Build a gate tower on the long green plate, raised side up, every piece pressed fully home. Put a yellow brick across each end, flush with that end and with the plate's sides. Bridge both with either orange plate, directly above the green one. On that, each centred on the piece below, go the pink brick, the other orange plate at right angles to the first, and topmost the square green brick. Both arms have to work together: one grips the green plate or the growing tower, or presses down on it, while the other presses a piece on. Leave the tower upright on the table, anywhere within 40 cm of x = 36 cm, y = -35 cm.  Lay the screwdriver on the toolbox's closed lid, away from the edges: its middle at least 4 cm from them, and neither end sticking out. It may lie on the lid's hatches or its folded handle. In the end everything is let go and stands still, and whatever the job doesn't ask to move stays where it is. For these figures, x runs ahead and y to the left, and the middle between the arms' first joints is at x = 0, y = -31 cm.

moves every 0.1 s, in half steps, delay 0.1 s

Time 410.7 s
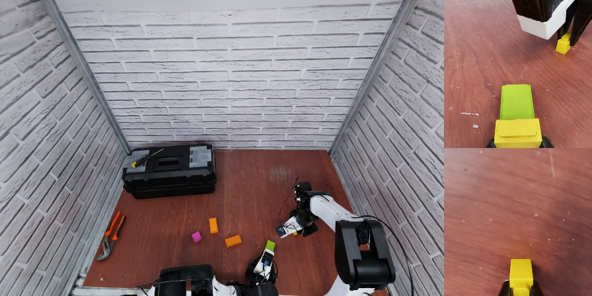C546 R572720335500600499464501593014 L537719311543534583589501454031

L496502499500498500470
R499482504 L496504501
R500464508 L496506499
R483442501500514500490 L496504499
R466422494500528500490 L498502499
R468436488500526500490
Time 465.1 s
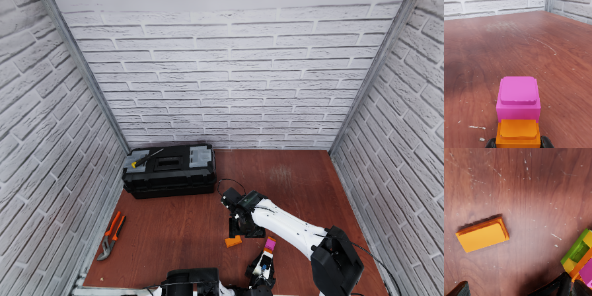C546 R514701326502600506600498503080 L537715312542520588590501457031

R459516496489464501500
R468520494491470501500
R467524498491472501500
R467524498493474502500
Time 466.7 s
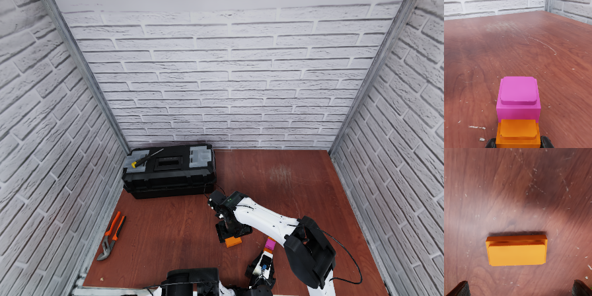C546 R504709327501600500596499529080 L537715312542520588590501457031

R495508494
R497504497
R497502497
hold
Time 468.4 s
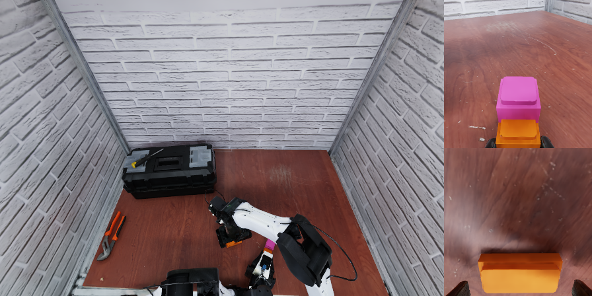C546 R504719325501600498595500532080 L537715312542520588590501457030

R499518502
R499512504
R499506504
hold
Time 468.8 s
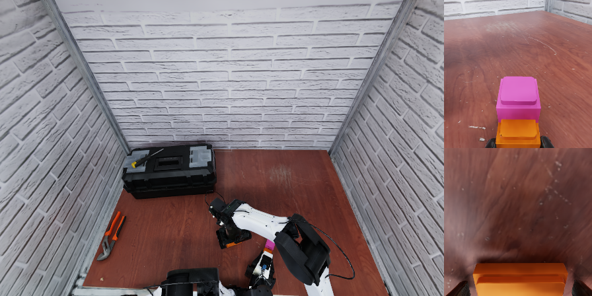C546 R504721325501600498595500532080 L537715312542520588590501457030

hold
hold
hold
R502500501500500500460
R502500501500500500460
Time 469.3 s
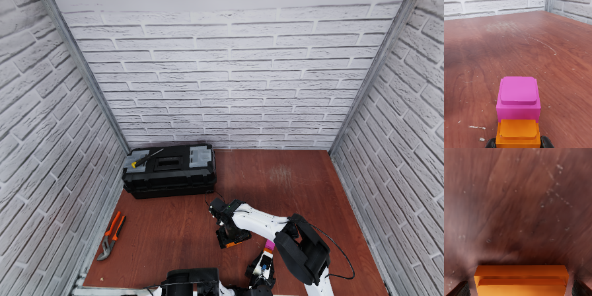C546 R504721326501600499595500532071 L537715312542520588590501457031

R502500501500500500460
R502500501500500500460
R502500501500500500460
R499482504
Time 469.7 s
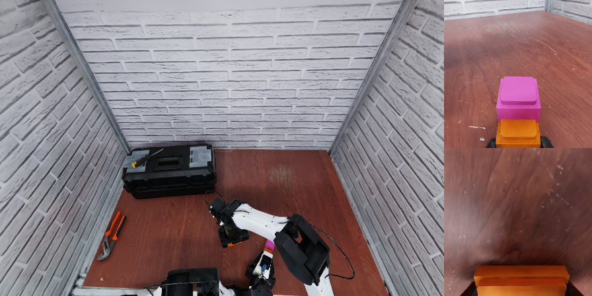C546 R504721326501600499595500532062 L537715312542520588590501457031

R494464506
R518432524500512500490
R542406542502524501490
R566414552500534500490
R581424556500540500490
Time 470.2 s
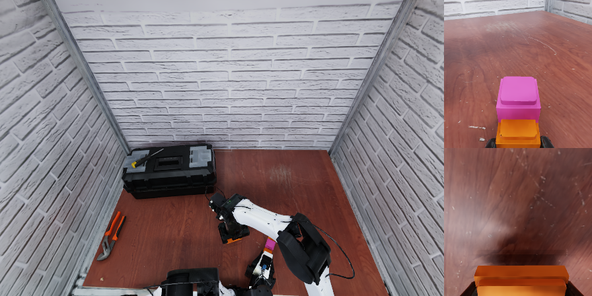C546 R506715329501600498596500528062 L537715312542520588590501457031

R577432549502540501490
R574436537504542501490
R575434529506546502490
R556440521505538504490
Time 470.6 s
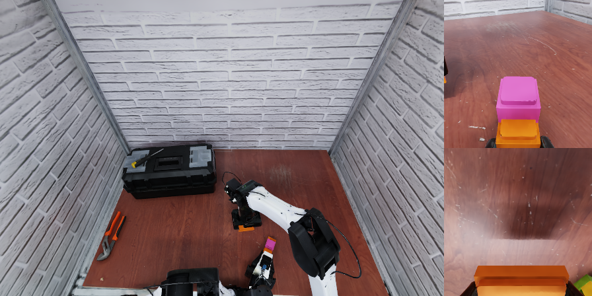C546 R520710337502600496600498506062 L537715312542520588590501457031

R556440494507542504490
R556442467506546502490
R542450465504538501490
R535450454506538502490
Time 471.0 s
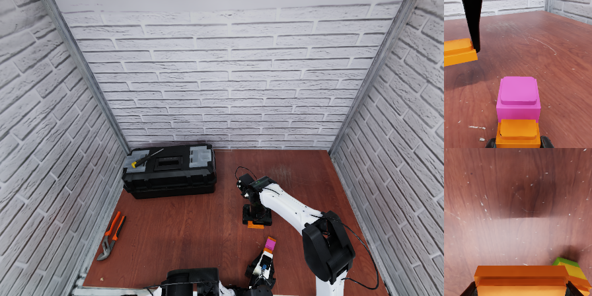C546 R528705336502600496599498490062 L537715312542520588590501457031

R533458445506540502490
R538464430504542501490
R532470437506540502490
R526480449506536502490
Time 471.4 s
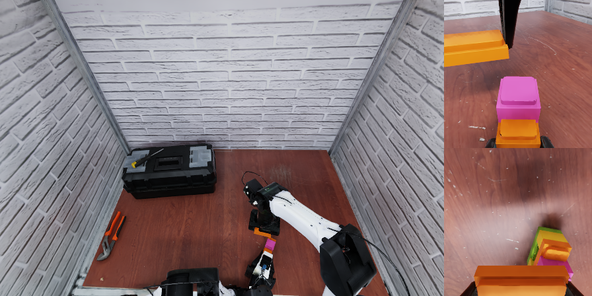C546 R534700326501600497596498471062 L537715312542520588590501457031

R520492456504532501490
R512496466506526502490
R508494475507522504490
R505488483507518504490
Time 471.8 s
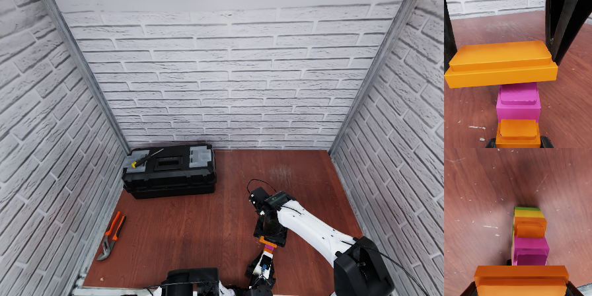C546 R537702318502600495591496460062 L537715312542520588590501457031

R504490495507514504490
R504496501507508504490
R503500503508506502490
R506502506508506502490
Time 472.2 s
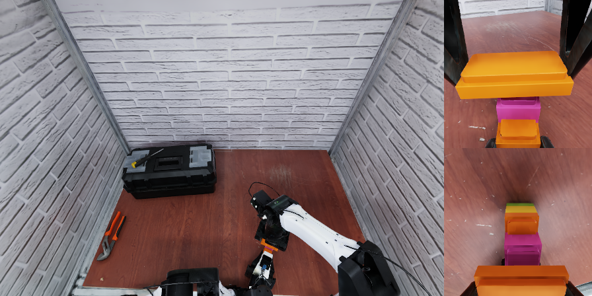C546 R538703317502600496590497457062 L537715312542520588590501457031

R505496510508506502490
R503492509508506502490
R502488507508504502490
R503488505506504502490
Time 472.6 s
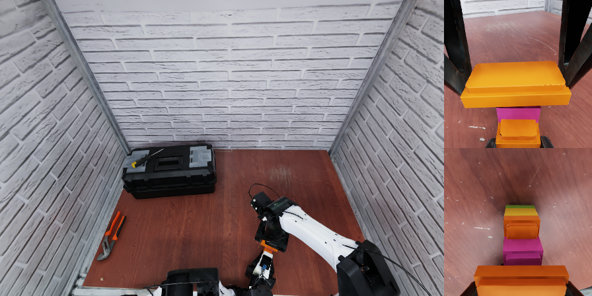C546 R538705317501600496590497457062 L537715312542520588590501457031

R505488506506504502490
R505486506506504502490
R503488503506504502490
R503490503
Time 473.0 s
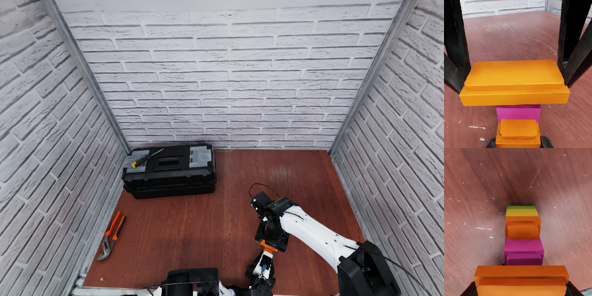C546 R538704317500600498590499456062 L537715312542520588590501457031

R503494503
hold
hold
hold
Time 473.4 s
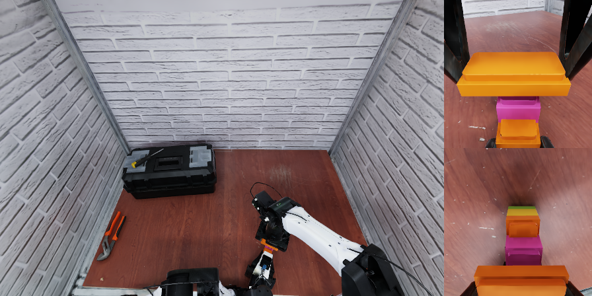C546 R538703318500600499589500455062 L537715312542520588590501457031

hold
R504506501
R506512502
R506514502
R504516501
R501514504
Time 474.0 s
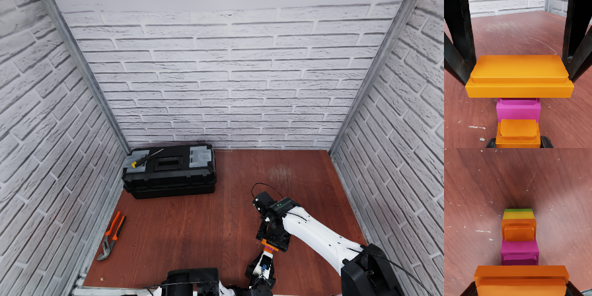C546 R539704318500600499589499454062 L537715312542520588590501457031

R501512504
R501512502
R502510501
R500510500
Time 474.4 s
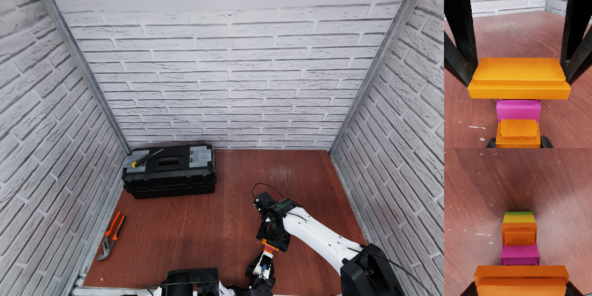C546 R539705318500600499589500454062 L537715312542520588590501457031

R499506502
R499506502
R500506500
R500506500
R500506500
R501506498
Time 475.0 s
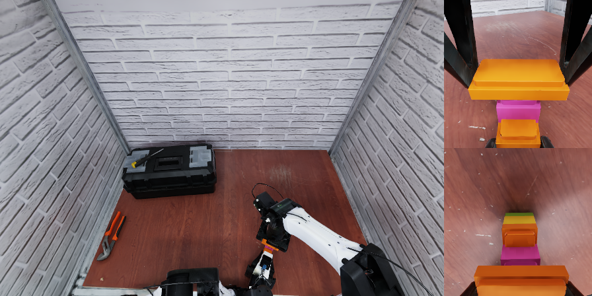C546 R539705318500600500589500454062 L537715312542520588590501457030

R501504498
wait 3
R501502498
R501504498
R501506496
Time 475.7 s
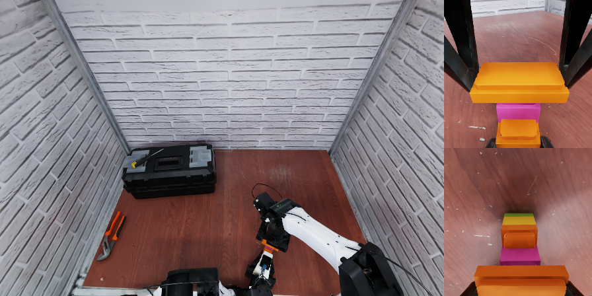C546 R539706318500600499589500455062 L537715312542520588590501457030

R504508495
R505512491
R508518488
R508520488
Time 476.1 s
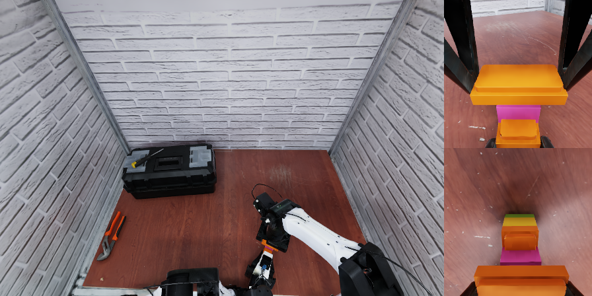C546 R539707318500600500589500455062 L537715312542520588590501457030

R508520488
R508518488
R508518488495500496490
R508518488495500496490
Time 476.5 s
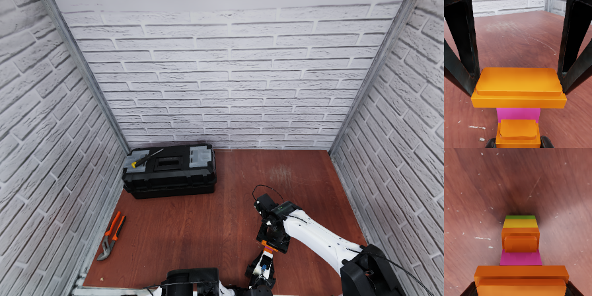C546 R539707318499600501589502455062 L537715312542520588590501456030

R508518488495500496490
R504508493495500496490
R500498500495500496490
R500498500495500496490
R500498500495500496490
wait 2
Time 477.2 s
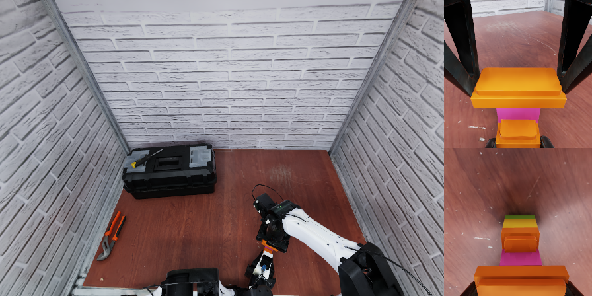C546 R539707318499600500589500455063 L537715312542520588590501456030

hold
hold
hold
hold
hold
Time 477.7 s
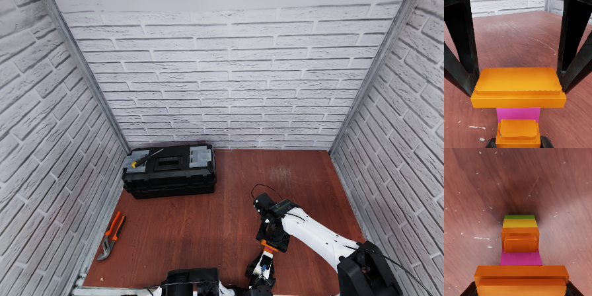C546 R539707318500600499589500455063 L537715312542520588590501456030

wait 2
R500500500502500501490
R500500500502500501514
R502500501502500501514
R502500501502500501513
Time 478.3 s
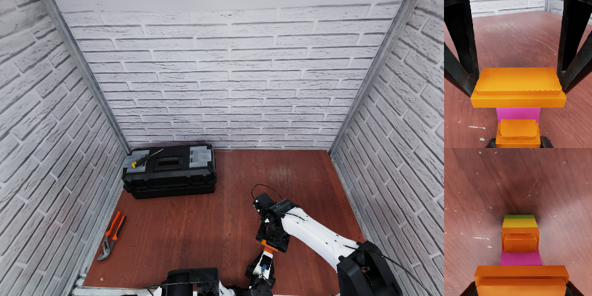C546 R539707318501600499589499455075 L537715312542520588590501456031

hold
hold
hold
R494480505
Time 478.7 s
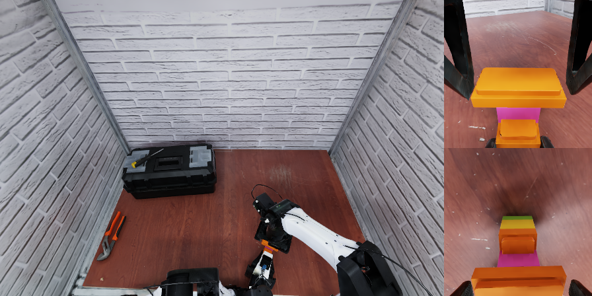C546 R540707318501600499589499455075 L537715312542520588590501456031

R491460510
R491442510
R493432510
R472438504497494503500
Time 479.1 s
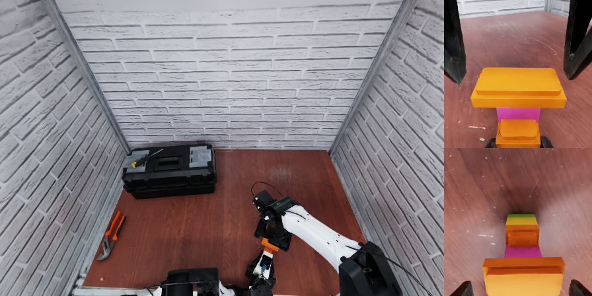C546 R538702320500600500589500455075 L537715312542520588590501456031

R448442501493486504500
R435450501491484503500
R420476496486480504473
R416496493482478503473
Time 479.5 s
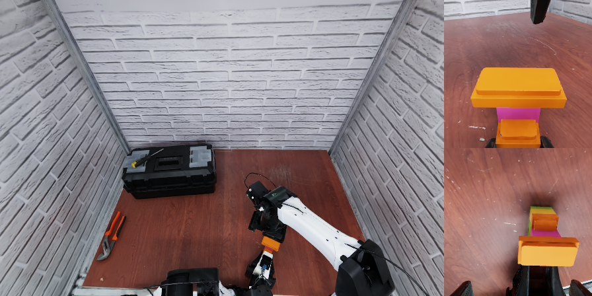C546 R530694323499600500592501461063 L537715312542520588590501457031

R409504495482478503485
R432504496486484504500
R431502492488482505500
R428502490486480506500
